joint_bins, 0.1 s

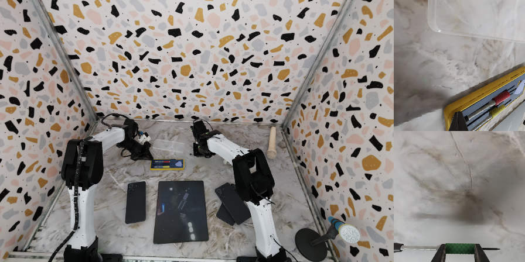R joints 28 128 101 -40 11 22, 474 -88 49, 43 1 -90, 7 -100 3, 29. L joints -5 132 99 -51 33 -10, 447 172 25, 4 -56 -83, 4 -83 56, 0. Camera -99 -40 831, 68 -1 -74, 1 -100 3

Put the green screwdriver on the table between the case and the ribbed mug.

127 129 124 133 128 128 55 128 127 127 130 128 128 0
